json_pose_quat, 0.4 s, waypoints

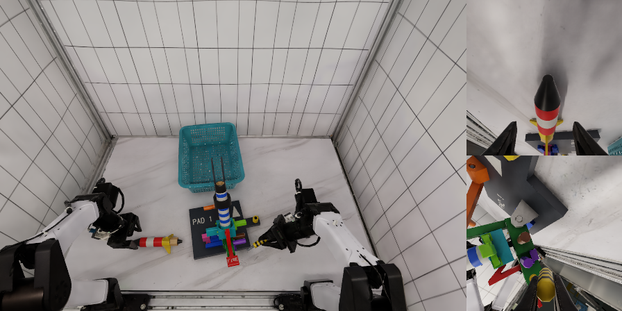R 170 -162 117, -3 77 -64, -64 -51 -58, 15. L 198 275 62, 0 -31 -95, 100 0 0, 55. Camera -123 -60 886, 65 0 -76, 0 -100 0
{"right": {"position": [0.170, -0.162, 0.117], "rotation": [0.393, -0.855, 0.301, 0.157], "gripper": 0.015}, "left": {"position": [0.198, 0.275, 0.062], "rotation": [0.109, 0.698, 0.699, -0.113], "gripper": 0.055}}

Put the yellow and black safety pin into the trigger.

{"right": {"position": [0.149, -0.157, 0.120], "rotation": [0.399, -0.752, 0.445, 0.277], "gripper": 0.000}, "left": {"gripper": 0.056}}
